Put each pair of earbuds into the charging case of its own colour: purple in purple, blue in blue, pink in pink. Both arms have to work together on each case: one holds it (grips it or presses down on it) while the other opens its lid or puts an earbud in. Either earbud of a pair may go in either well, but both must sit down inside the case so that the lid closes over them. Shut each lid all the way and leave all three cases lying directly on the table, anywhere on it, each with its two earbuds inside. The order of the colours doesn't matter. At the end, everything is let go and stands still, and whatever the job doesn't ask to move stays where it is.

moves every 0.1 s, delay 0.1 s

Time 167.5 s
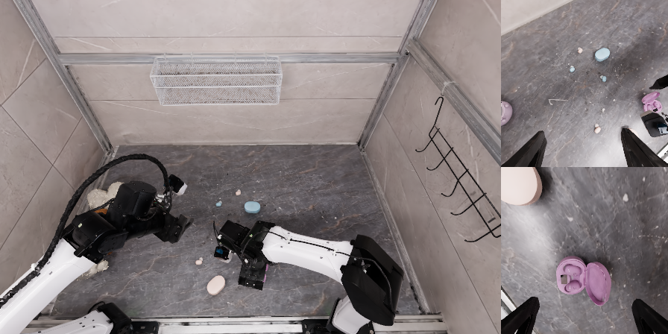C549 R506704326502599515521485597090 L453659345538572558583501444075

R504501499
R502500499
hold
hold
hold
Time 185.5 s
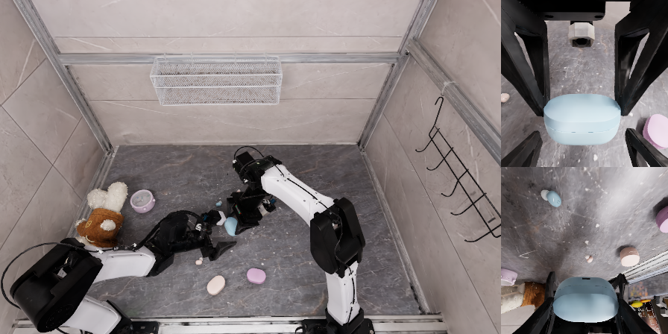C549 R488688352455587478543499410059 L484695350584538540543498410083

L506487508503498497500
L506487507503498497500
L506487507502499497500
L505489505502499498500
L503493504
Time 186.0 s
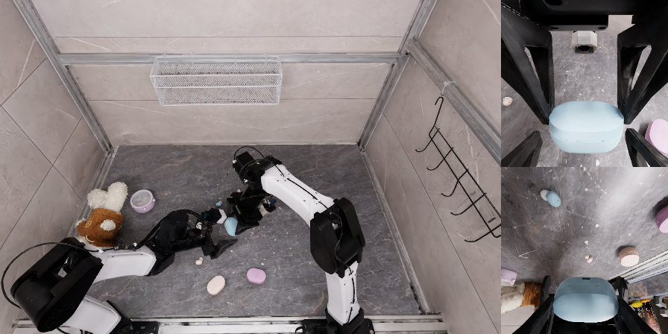C549 R488688352456587478543499410059 L485692352584535541544499410083

L502498501
hold
hold
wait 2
L500500500500500500494
L500500500500500500494
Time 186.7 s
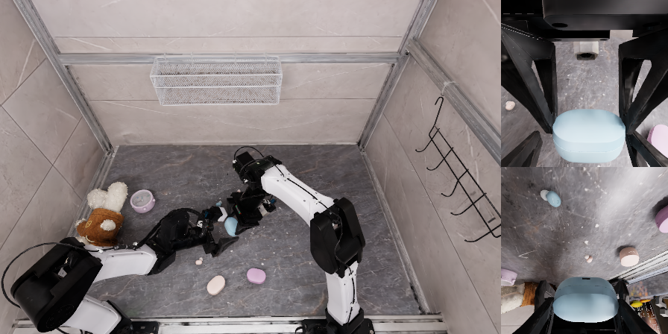C549 R488688352456587478543499410059 L486692352584535542545500411082

L500500500500500500488
L500500500500500500488
L500500500500500500488
L500500500500500500488
L499500500500500500488
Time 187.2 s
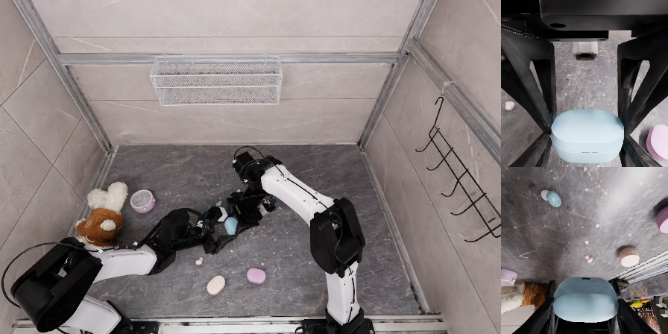C549 R488688352455587478543499410059 L486692352584535542545500410062

L499500501500500500488
L499500500500500500488
L500500500500500500494
L500500499500500500494
L500500499500500500494
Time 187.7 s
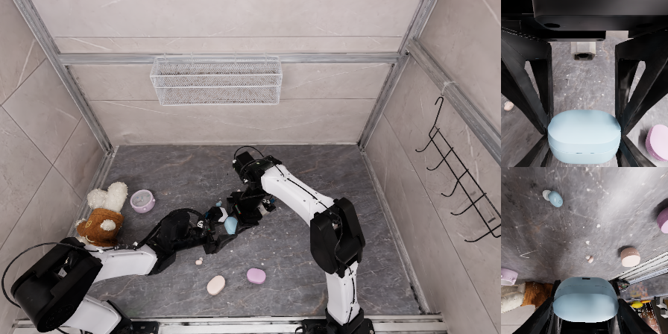C549 R488688352455587478543500410059 L486692352584535542544500410058

L500500500500500500504
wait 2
R500499500498500504500 L500500500501500498500
R500498500496500508500 L500501500501500497500
R500497499492499516500 L500501500502500495500
R500495499489499523500 L500500499504500492500
R500493499487499528500 L499499499505500491500
R500491499486499531500 L499498499506500490500
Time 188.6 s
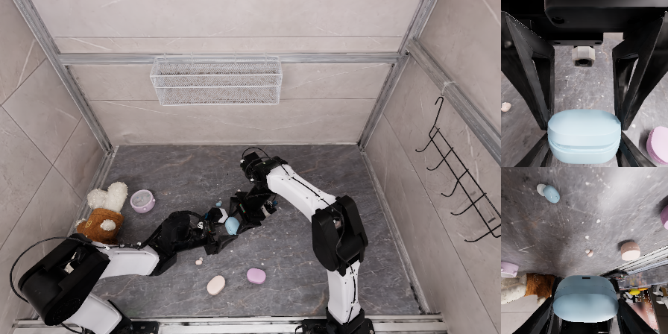C549 R489689353444578472543499410059 L487693352585531542544498410058

R500491500487499530500 L498497499506500490500
R499491499488499529500 L497497499506500491500
R498491499491499523500 L497496499506500493500
R497490498493499517500 L497495499505501495500
R497491498496499511500 L497494499504501496500
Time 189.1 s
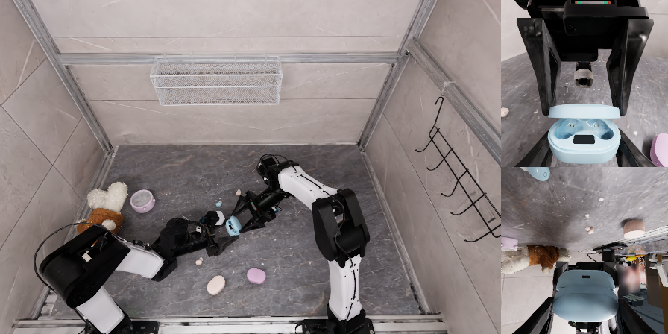C549 R490689354425554463544499410059 L487694352587522543545498411058

R497492497497499508500 L498495498503501497500
R498493497497499505525 L498496497502501498500
R498495497497500504525 L498498497
R498496497498500503515 L499500498
R498495499 L499503498
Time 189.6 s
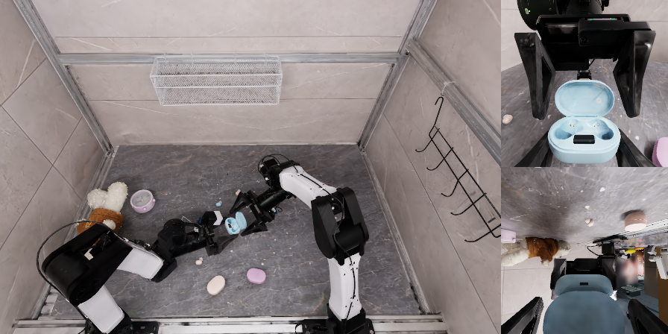C549 R490688353422548461544499410083 L487692352588517544544500410058

R499497500 L499504498
R499498500 L499504499
R501500501504500493500 L499503499
R504503502508500484500 L500502500
R509507504516500469500 L500502500
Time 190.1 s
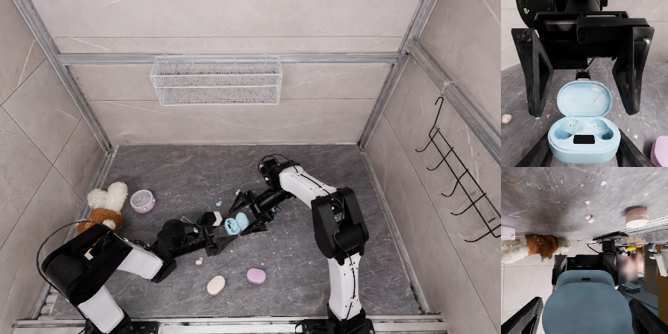C549 R490688353422549461544498410083 L487692352589517543544500410058

R511506507523500457500 L500502500
R512500510525501457495 L500502500
R515497513524502461495
R518498513517504472495
R517498513512505482500
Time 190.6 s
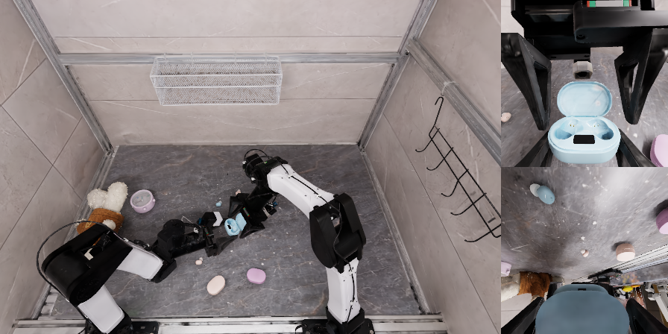C549 R490691352451583471547497412078 L487693352588518543544499410058

R513495511509505489500
R508492511508504494500
R506491510507503496500
R505490509507502497500
R503489508506502498500
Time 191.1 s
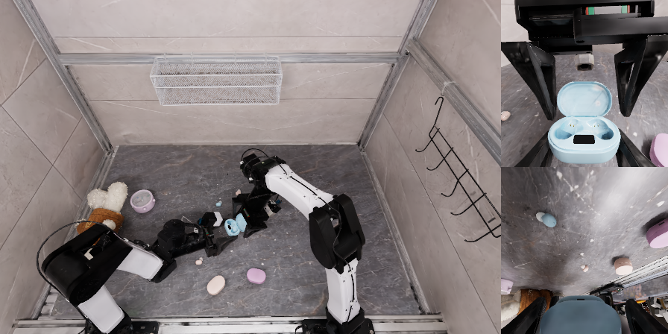C549 R493693354458587474545496411077 L487693352588518543544499410058

R501490506505501499500
R501494504503501500500
hold
hold
R499502499
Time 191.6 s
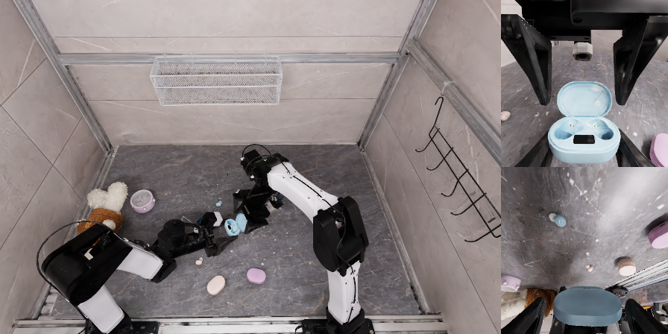C549 R494690355458589480543500410077 L487693352588518543544499410058

R499502499
R500502499
R500502499
R500502499
R500502499
R500502499
R500502499
R499502499499499500495 L500499500501500500507
R500502499499499500495
R499502499499499500494
R499502499500500500494
R499502499500500500494
R500502500500500500494
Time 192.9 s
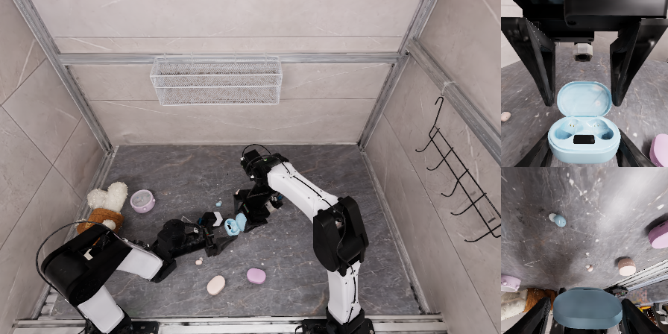C549 R494690355458589480543500410068 L487693352588518543544499410058

R500502499499500500494
R501502499499500500494
R500502499499500500494
R500501500500500500494
R500501499500500500495
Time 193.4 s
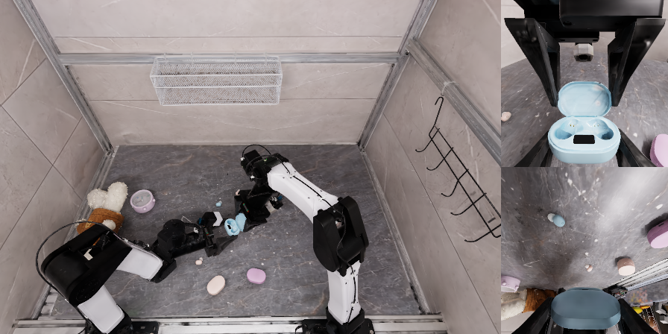C549 R494690355459589480543499410059 L487693352588518543544499410058

R500501500500500500495
R500501500500500500507
hold
hold
hold
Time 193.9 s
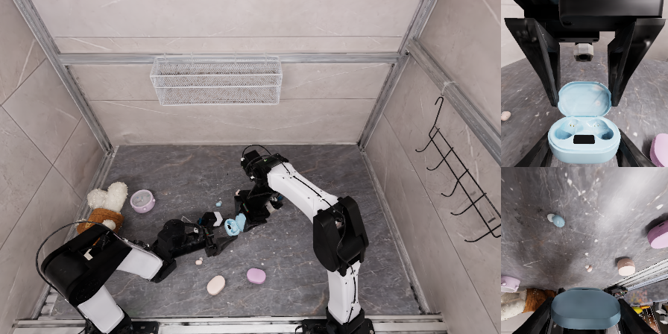C549 R494690355458589479543499410059 L487693352588519543544499410059

hold
L497498499500500499514
L495496497
L486493493500500500512
L477494489
R498500501503495500500 L470495483496500503500
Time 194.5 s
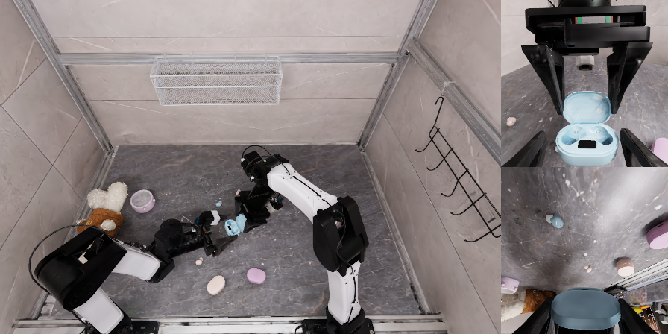C549 R494690355459589479543499410059 L484687351588513545545502411075

R496502500505491501500 L469499479493500506500
R491506499512478502500 L472502474489499511500
R486511498517468503500 L476505472485498516500
R482517498520456502500 L478510471480496521500
R481522499521450500500 L478516473476493524500
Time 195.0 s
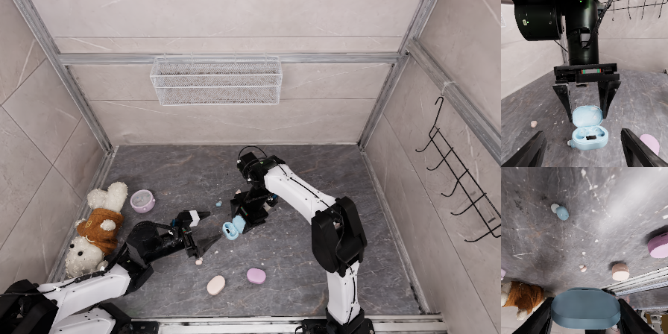C549 R491691353460589479561508421059 L474673344587511548547508412075

R481523501521446496500 L478518475474491527500
R481519502522443494500 L476521474472490528500
R482515502523442493500 L473522474472489529500
R485515500522441492500 L470520473473488529500
R487517500520440491500 L469516471474488528500
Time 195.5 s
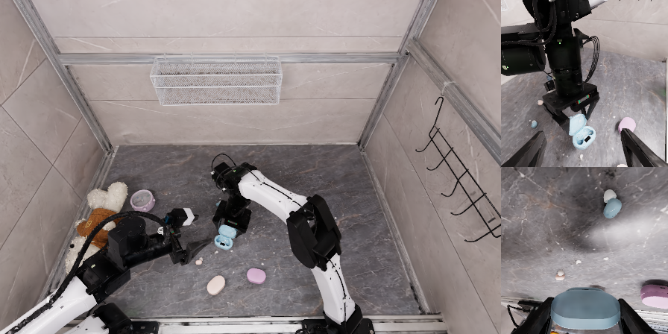C549 R481701351479596480597518486059 L468661334578537551554505416075

R487518502518440491500 L467512470475487527500
R488519503512441490500 L467511472476487525500
R489518502508442488500 L467511474477487524500
R493517502504452487500 L470516480480488521500
R499515500502462487500 L474519485483490519500
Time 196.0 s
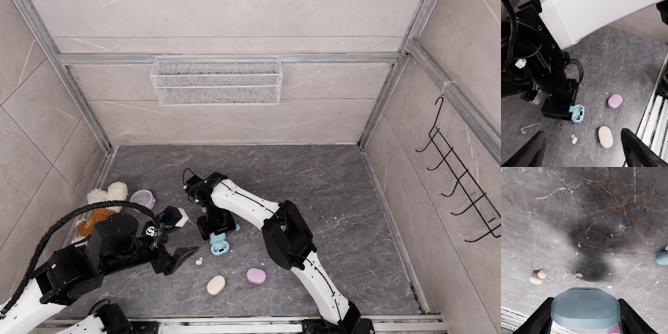C549 R473708350497599486586509549059 L462653325566555550560502420075

R507512499501476489500 L479524490486492516500
R510510500501486492500 L484522493489494512500
R509506501501493494500 L488519495491495509500
R507506501501496495500 L491515497493496507500
R506506501501497496500 L493513497494497507500
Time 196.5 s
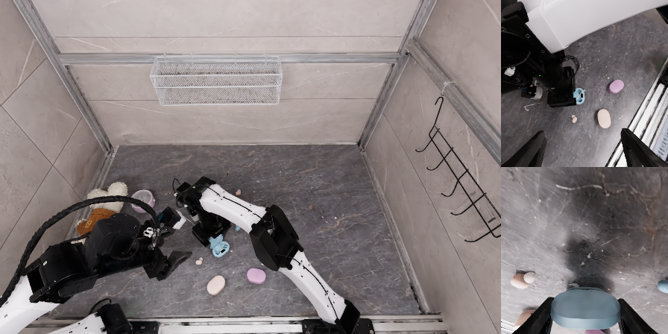C549 R472712350507599488572503570059 L458655322558566549564501423075

R506506500501498496500 L494512497494497506500
R506506500501498496500 L494511497495498506500
R505505501501499496500 L495507498496498504500
R503503502501499497500 L497503499
R503503502501499497500
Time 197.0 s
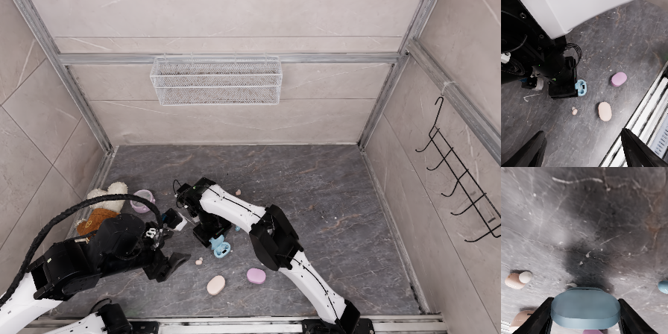C549 R473713349509599487571503570059 L457658322553571546566500425075

R502502502
R502501501
hold
hold
hold
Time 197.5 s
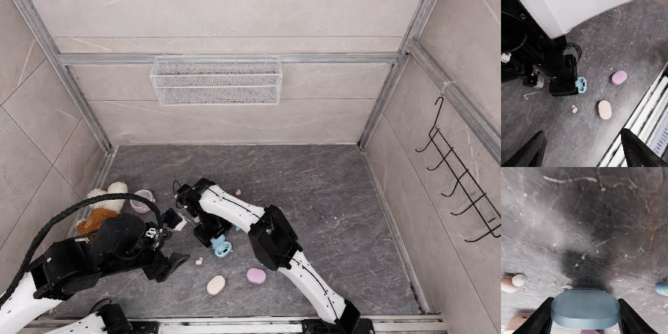C549 R474714350511599488571501571059 L456658322552572546566500425075

hold
hold
hold
hold
R499499500500500501514
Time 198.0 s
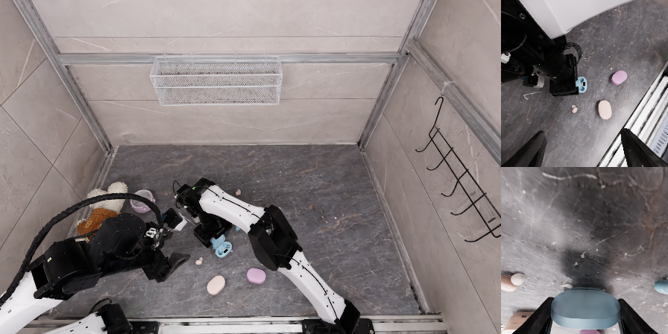C549 R474714350512599488570500571059 L456659322552572546566500425075

R499498500500500501514
R498489501500500501514
R498480502500500501506
R499469504503500503500
R504463504504500504500
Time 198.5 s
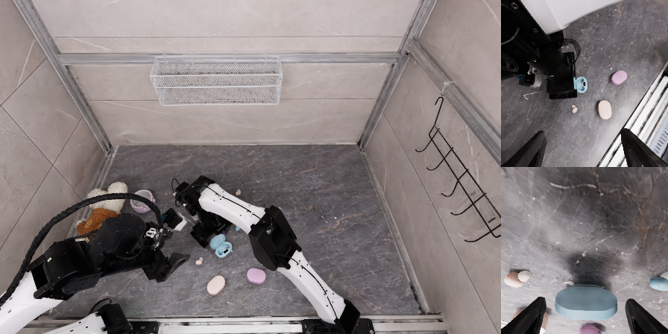C549 R472710351509599490570501571078 L456659322552572546566500425075

R513466507509501508500
R516460513515502515500
R518460521524502524495
R514464536532503532495
R511476545537504536494
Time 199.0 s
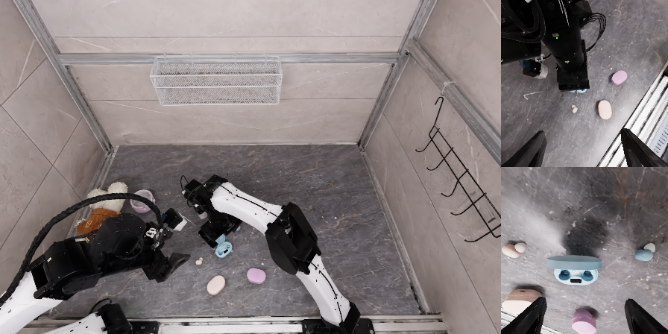C549 R483703349500600500570500571074 L456659322552572546566500425075

R506485550539503538494
R498496550538502536494
R494501549537502534494
R487505544532501530494
R484506539527500526494
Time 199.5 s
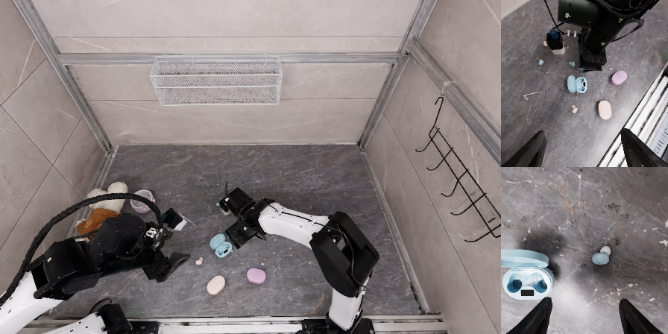C549 R494713356474592529573499568063 L457658322552572546566500425075

R480494535522500522494
R480487530518500519494
R483485523514500514494
R488487516510500511494
R492489512507500509494
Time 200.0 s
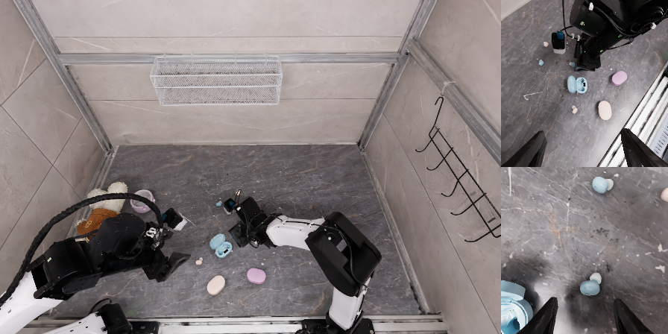C549 R491716363462582542573499568052 L457658322552572546566500425075

R493490510506500508494
R495491509505500507500
R496492508505501506500
R496491508504501505500
R495491507504500505500
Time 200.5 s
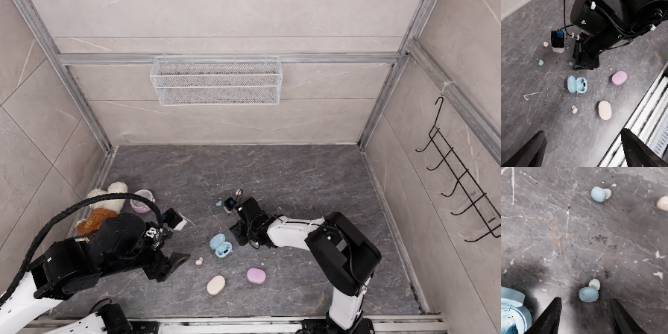C549 R490715364460580544573499568047 L457658322552572546566500425075

R496491506503500504500
R497493504502500503500
R499495501
R499497500
R500497500
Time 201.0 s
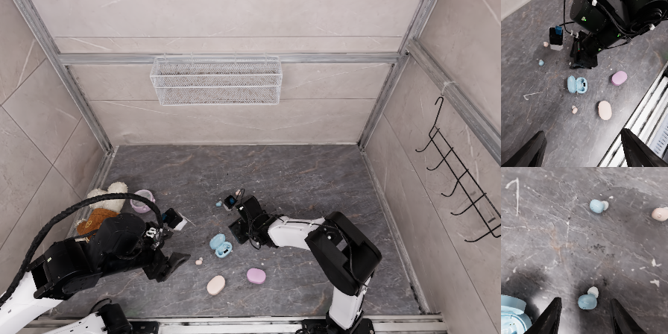C549 R489714365457578546573500568047 L457658322552572546566500425075

R500497500
R500497500
R500498500
R500498500
R500498500
R500498500
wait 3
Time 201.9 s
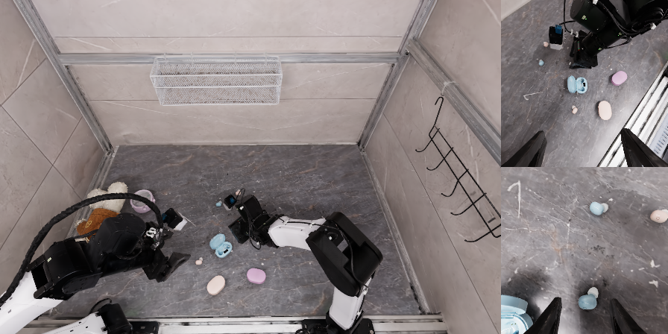C549 R489713365456577546573500568047 L457658322552572546566500425075

hold
R501503500
R501505500
R500510501
R500515502
R500518503
R500522503
R501523502499500498495
R500520501499500498495
R500515501499500499494
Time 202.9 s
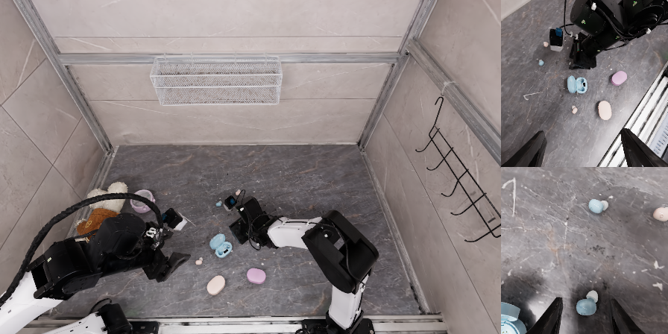C549 R489716366456577547573500568044 L457658322552572546566500425075

R500513500499500499494
R500513500499500499494
R501514499
R501514499
R502512498
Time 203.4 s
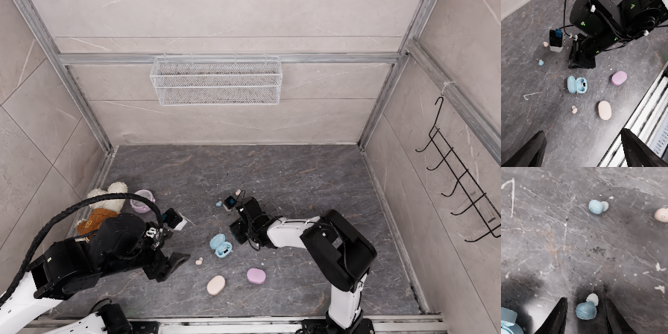C549 R489718366456577547573500568036 L457658322552572546566500425075

R501507499
hold
hold
hold
hold
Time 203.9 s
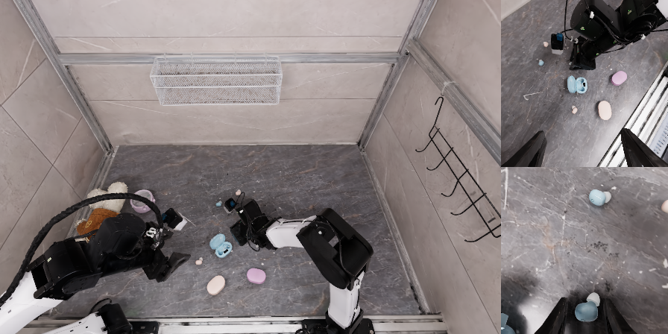C549 R489719366457577546573500568036 L457658322552572546566500425075

hold
R500500500500500500495
R500500500500500500495
R500500500500500500494
R500500500500500500494
R500500500500500500494
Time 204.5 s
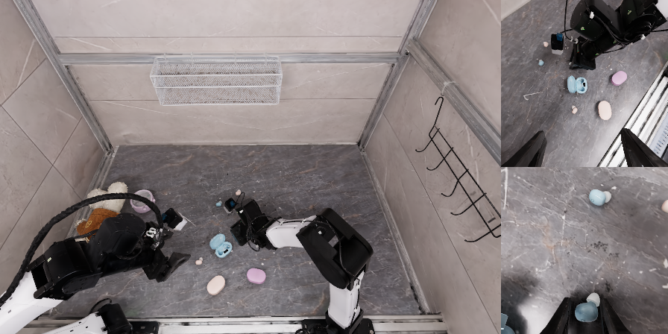C549 R489719366457577546573500568028 L457658322552572546566500425075

R500500500500500500494
R500500500500500500494
R500500500500500500494
R500500500500500500494
R500500500500500500494
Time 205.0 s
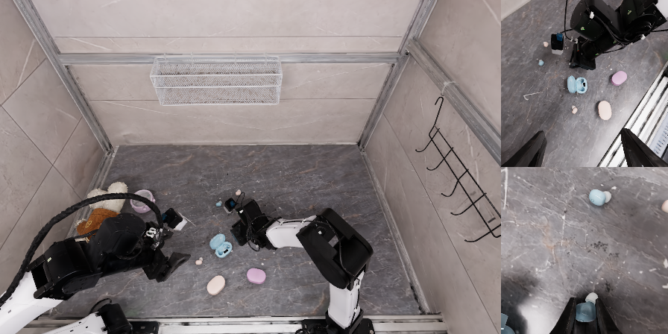C549 R489719366457577546573500568018 L457658322552572546566500425075

R500500500500500500495
R500500500500500500495
R500498500500500500507
R500495500
R500489499499502499500
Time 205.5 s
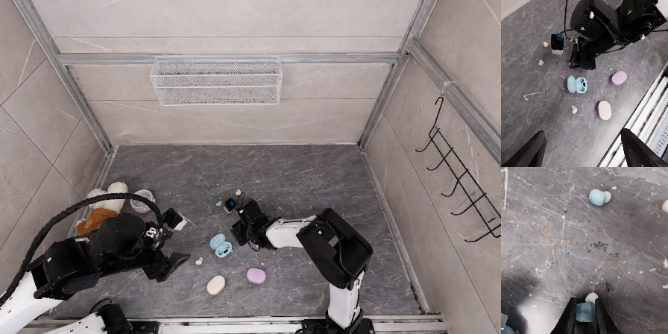C549 R489719366457577546573500568018 L457658322552572546566500425075

R500483498498503498500
R498478494491511495500
R499474490486519492500
R496472484478530489500
R500478476471539487500
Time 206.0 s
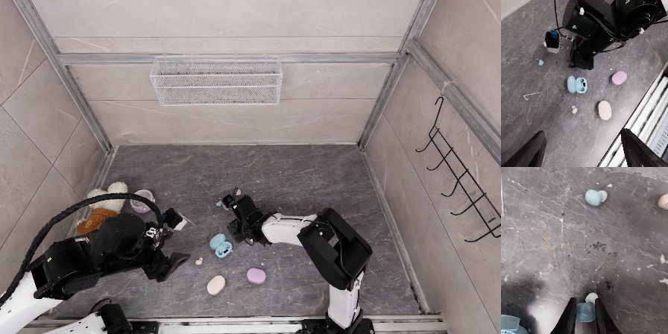C549 R486713366465584543581504559018 L457658322552572546566500425075

R507488469463545486500
R516502461456548485500
R522506454452548488500
R519501450451547492500
R514494450452545499500
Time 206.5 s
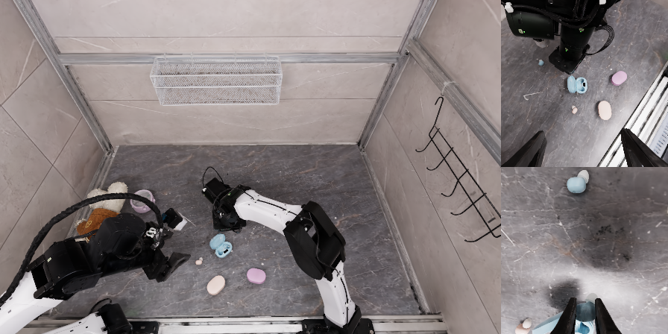C549 R481709361485597518598513513018 L457658322552572546566500425075

R510490453454544503500
R508493460461538505500
R503496466468531505500
R499500475478520503500
R500504480484512501500
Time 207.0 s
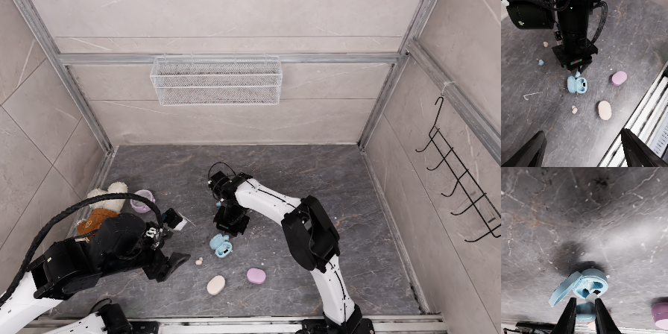C549 R481708351476596482591515460018 L457658322552572546566500425075

R503504484489506499500
R505503488492504498500
R507502490493503497500
R507502490494502497500
R508502491494501496500
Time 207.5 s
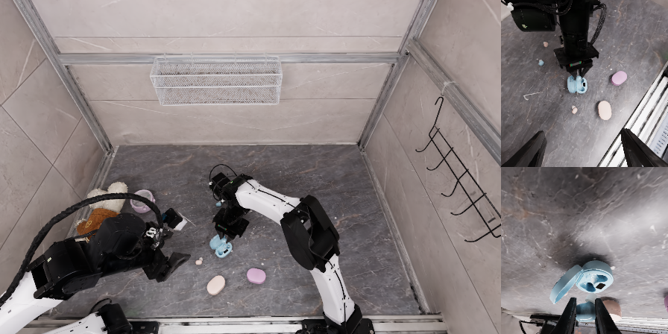C549 R480708349473594479588515456018 L457658322552572546566500425075

R508502490494501496500
R508501491495501496500
R506499493496501497500
R504499496
R502499498
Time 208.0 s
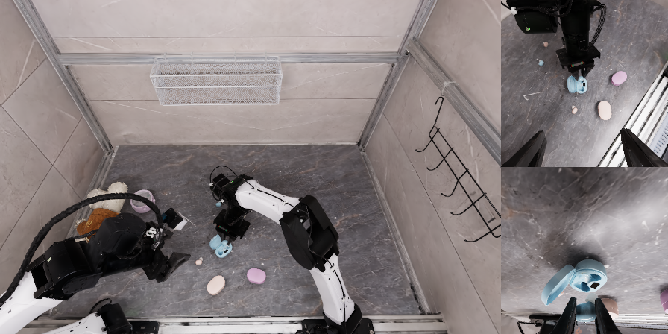C549 R481709347475594475588511454018 L457658322552572546566500425075

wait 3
R499499501
R499499501
R499499501
R499499501
R499499501
R499499501
R499499501
R499501501500501499500
R498503502499503498500
R498508502498505495500
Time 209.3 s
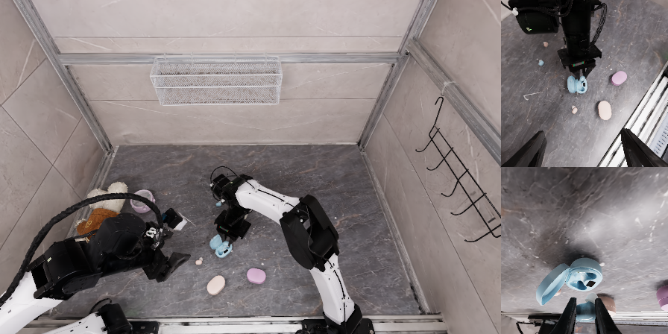C549 R482709347476594474588509453018 L457658322552572546566500425075

R498513502496507493500
R500515500497506494500
R501515499497504494500
R502511499499502496500
R501510499500501497500
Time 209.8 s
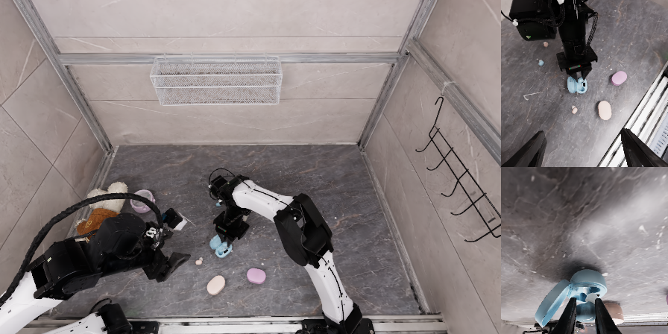C549 R481713348479594472585503447018 L457658322552572546566500425075

R501506500
R501504500
R501504499
R501504498
R501504498
R502504499
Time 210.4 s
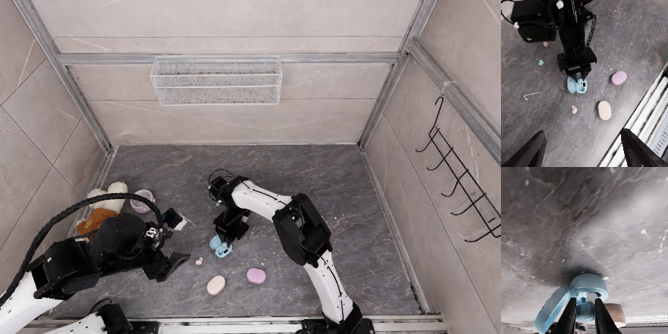C549 R481714348479594472584503446018 L457658322552572546566500425075

R502504499
R502504498
R502503498
R501502498
hold
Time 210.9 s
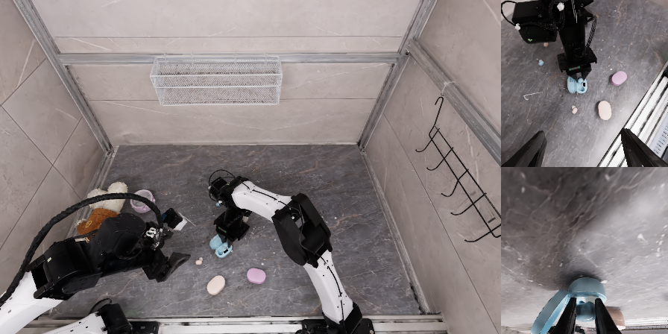C549 R482715348480594473584502446018 L457658322552572546566500425075

hold
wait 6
R500499500500500500514 L501504505501498499500
R500498500500500500507 L502509511501496499500
R501493499 L505521527501489499496
R501488499 L507534541501483500500
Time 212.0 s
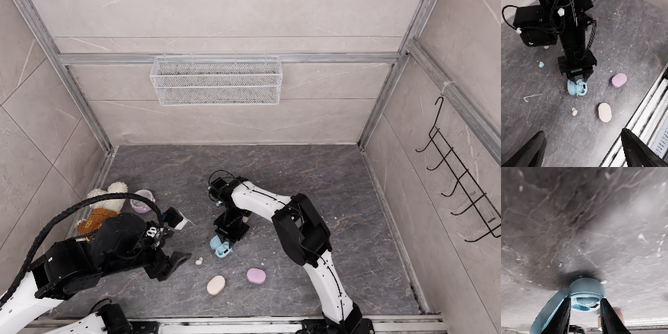C549 R482715348480594472584502446026 L458659324553570548567500426074

R505476499501498499500 L509544556501477500494
R509465500503497499500 L511545564503473499495
R523458508511488496500 L511541569506471497494
R538453516518480494500 L511538571508469495495
R558455527529469492500 L510534573510468494494
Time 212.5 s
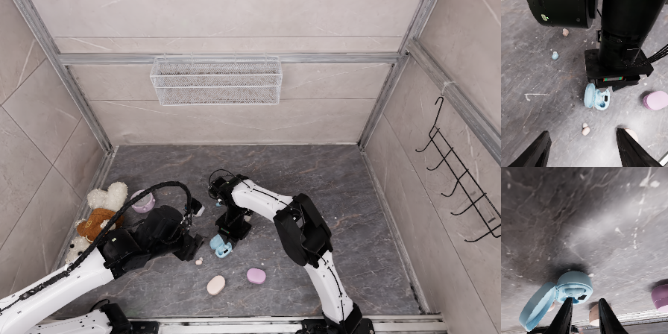C549 R487710347488596474588498453026 L463681344534575557585501448064

R572461535537460491500 L509535573510468495494
R585471541543456491500 L507536572509468496494
R584476550548452494500 L506535571510467496494
R573477554549453499500 L507528573511467495494
R561475559550453503500 L508524574512467495494
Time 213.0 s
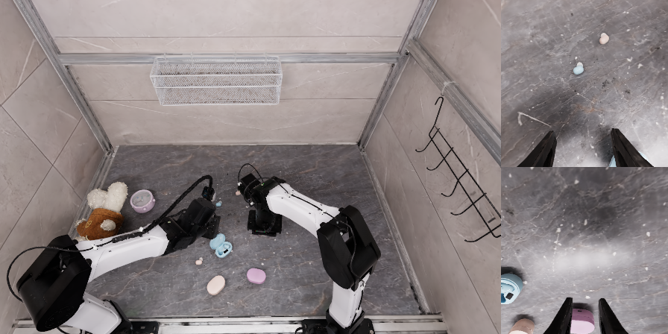C549 R519704354499599511600501499026 L468702369511573567598504480053

R539474555543461505500 L504522565511470496494
R522474549536468505500 L500522555510473498500
R502475539526478505500 L494516536507479499500
R493478528518485504500 L491510523506485501500
R491479521514491504500 L488503511504489501500
